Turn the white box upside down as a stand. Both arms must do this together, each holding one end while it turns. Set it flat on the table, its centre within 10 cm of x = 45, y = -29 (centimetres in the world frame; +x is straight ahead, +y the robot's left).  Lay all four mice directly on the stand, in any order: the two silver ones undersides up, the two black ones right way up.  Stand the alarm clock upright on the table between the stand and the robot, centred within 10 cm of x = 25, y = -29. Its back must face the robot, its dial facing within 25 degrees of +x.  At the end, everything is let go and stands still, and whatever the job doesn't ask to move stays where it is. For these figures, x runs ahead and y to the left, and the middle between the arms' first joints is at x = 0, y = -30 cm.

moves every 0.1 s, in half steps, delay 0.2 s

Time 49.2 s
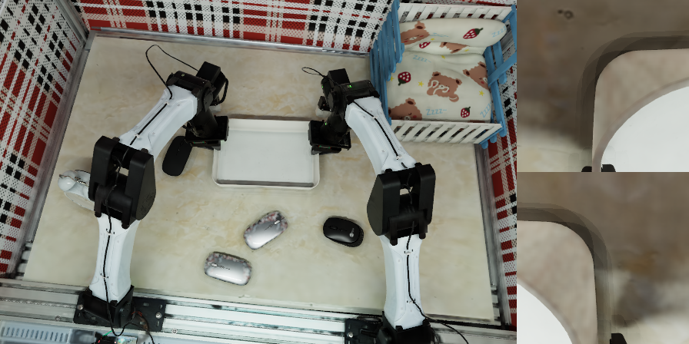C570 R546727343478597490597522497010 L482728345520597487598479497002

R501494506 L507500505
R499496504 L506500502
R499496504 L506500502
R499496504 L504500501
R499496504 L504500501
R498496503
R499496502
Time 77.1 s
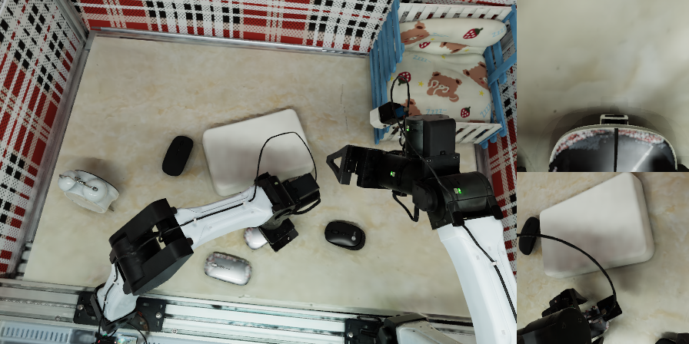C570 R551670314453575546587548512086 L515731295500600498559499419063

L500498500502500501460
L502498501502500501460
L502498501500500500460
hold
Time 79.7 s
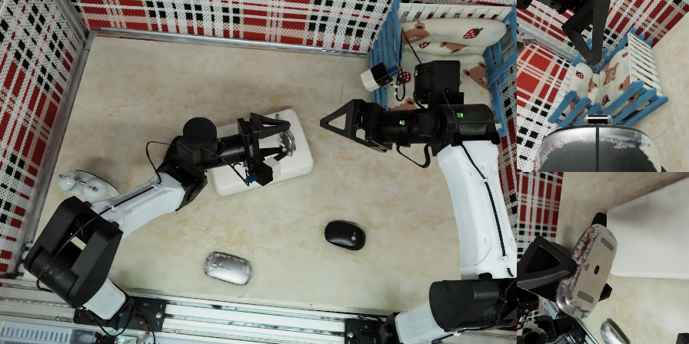C570 R542662333416550519553584514086 L525675334597502526509591459055

R468492546473482557500 L499420516581504478490
R480500518477488537500 L496442499553502486490
R488500504482492526500 L495458494537502489490
R491504496483494518500 L496466492526502491490
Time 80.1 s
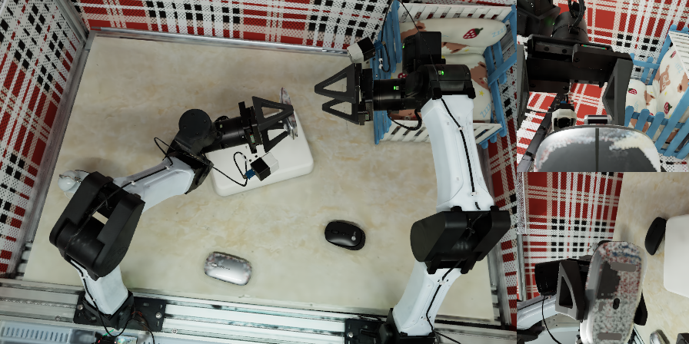C570 R537659344404526508526596511086 L526666339597485520517598494055

R493506495485496514500 L495470494522500493490
R494510498486496510500 L495474497519500494490
R496512499486496510500 L495476497517500492490
R496514499487498508500 L495478497515500493490
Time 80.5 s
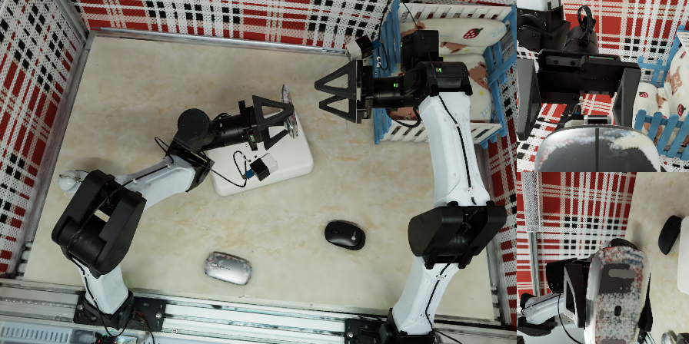C570 R536658343403522506523597509086 L526665338597483518518598499055

R497514501491498506500 L497484498511500495490
R498508499 L498492499
hold
hold
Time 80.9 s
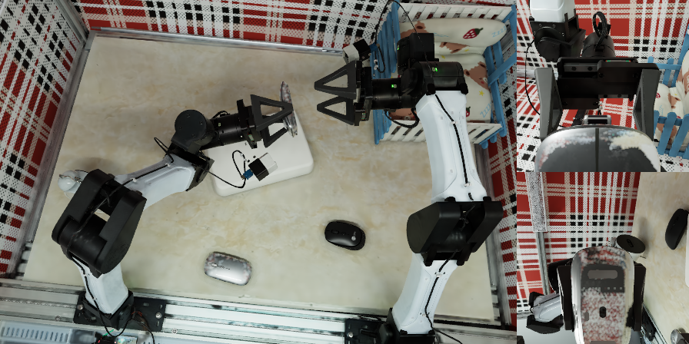C570 R536659343402519505519598505086 L526662338596479516520598505055

R500504500
R500506500 L502504501
R500506500
R500506500
R500504500
hold
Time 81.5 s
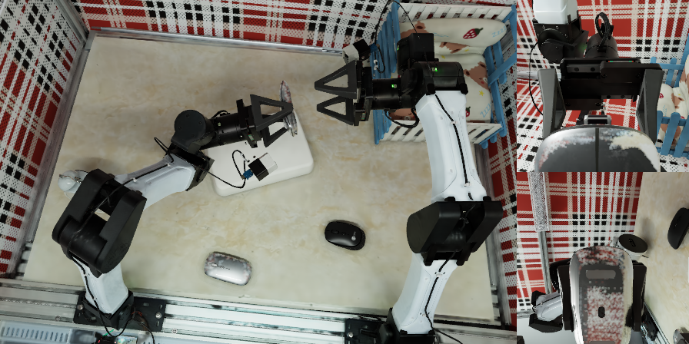C570 R536659343402519504519598504086 L526662338596479516520598506055

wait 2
R487498515507504497500
R472492530511506498500
R451486525511506498500
R433462512517506497500
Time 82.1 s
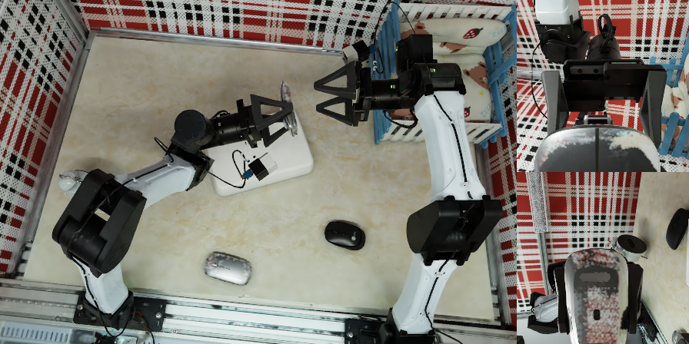C570 R535665346402519505519598501086 L526662338596479516520598505055

R421452494518502498500
R422452490517502500500
R440460495514502500500
R456470497510504500500
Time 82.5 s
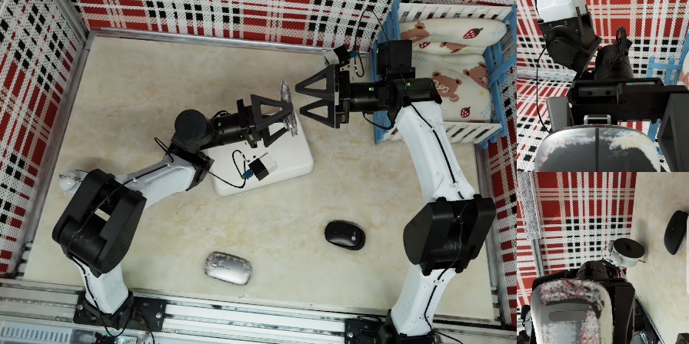C570 R525665345402519504519598502086 L526662338596480516520598505055

R474466499511504498500
R484464499511504498500
R489460498511504498460
R492460497513504499460
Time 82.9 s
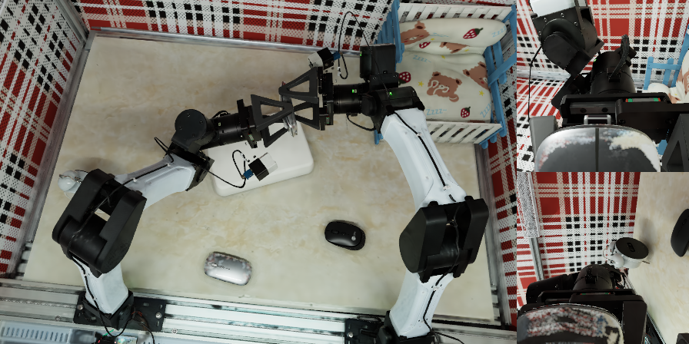C570 R520667345402519503519598501086 L526662338597480517520598504055

R495464494509504497460 L496488499
R495470494507504497460 L494482498506498495490
R495470494507504497460 L494482498506498495490
R496470495507504497460 L496482499506498495490
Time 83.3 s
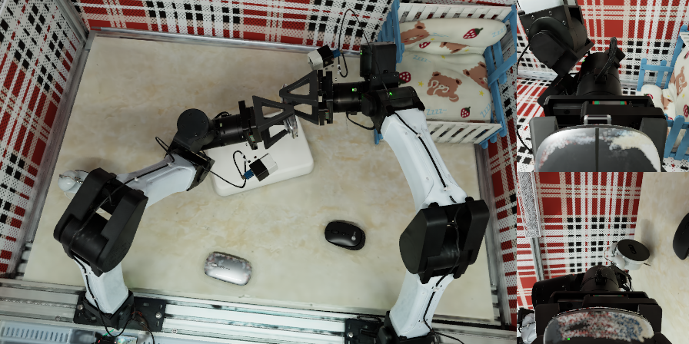C570 R520665345402519504519598504055 L526665338597482516518598502055

R498476496 L496486499
R499482497 L497492501
R499488497
R501490498
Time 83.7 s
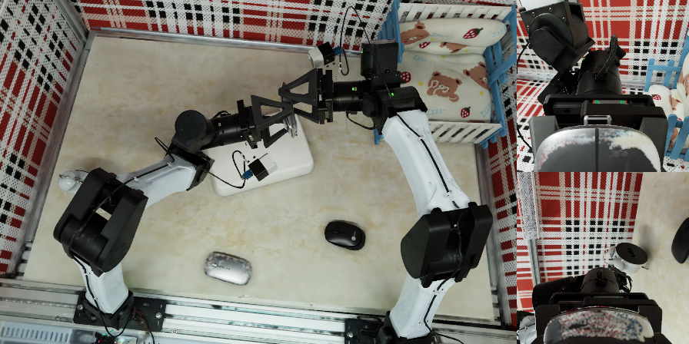C570 R519663344402521506521598506055 L526662338597479515521598505055

R501490498
R501490498
R501492498
R501492498
R501492498
R501494498
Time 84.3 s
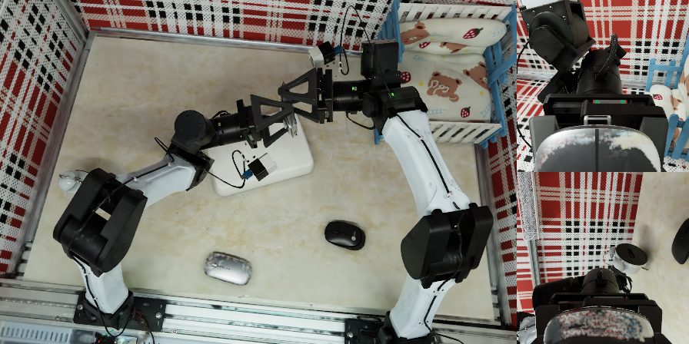C570 R519663345402521507521598506055 L526662338596479516521598505055

R501494498 L501504503
R501494498
R501494498 L502504501
R501494498
R499494497
R499496497 L501504503
R499494497 L499504502
R499496497
R499496497 L502504501499498502533
R499496497 L502504501499498502533
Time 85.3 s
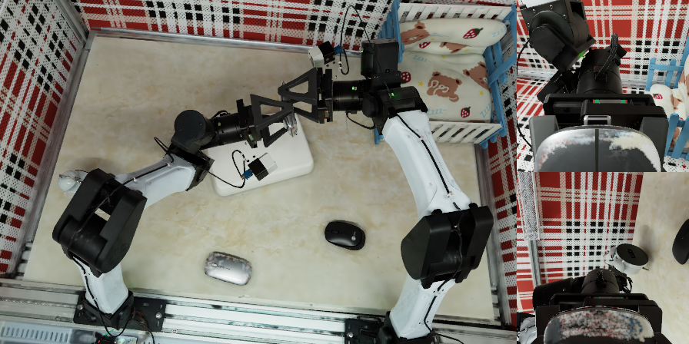C570 R519663345402521507521598506055 L526662338596479516521598504055

R499496497 L500504500499500502528
R501504503 L500506493496506502500
R503512507505502496490 L502506489496508502500
R502516508505502496490 L504508488495508504500
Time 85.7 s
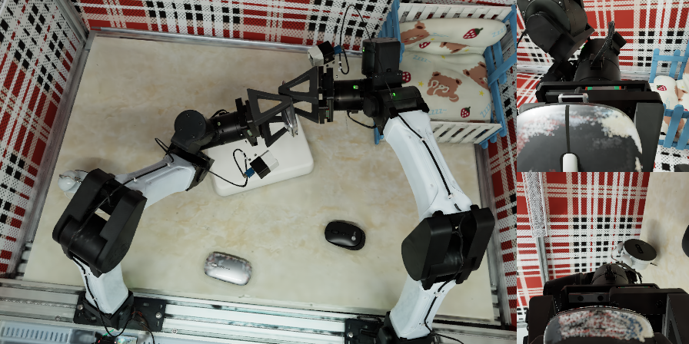C570 R519660343402518504518598504055 L525661339595478520521597507086

R502516508505502496490 L504506488496508502500
R500514507 L501504488496508502500
R500514507 L500502490497506501500
R505518503501502496490 L481500485498508499500
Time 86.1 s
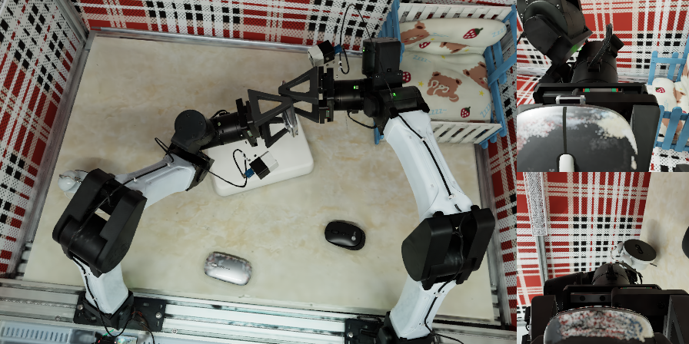C570 R519660343402518504518598506055 L526662339596479518520598507086

R509522497499500494490 L466500479501510498500
R519536496511500484490 L426522488484500501500
R527546497525498474490 L394538502469490506500
R513572495553490454490 L375554509441476508500
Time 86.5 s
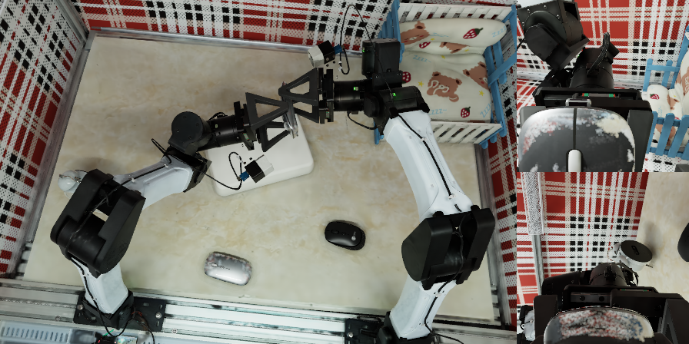C570 R519662342402520504521597509055 L522664337597480516519598502086

R497602491573480436490 L373558512421466509500
R469634478582462423490 L377560505407458509500
R445650464586446414490 L378564504397452509500
R433648459585428412490 L380570502393448507495
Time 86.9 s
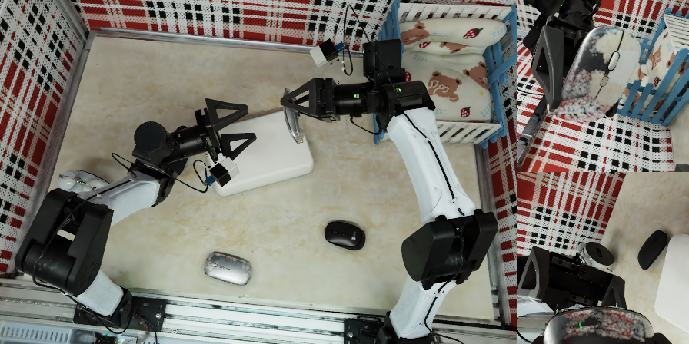C570 R520669341409541510541581542055 L500671337593493535517595475086

R441646459580420412490 L380580502392444506495
R454638468573414415490 L380590498390442504500
R464636468567410417490 L381594493390442502500
R469628467558404419490 L378592487389440499500
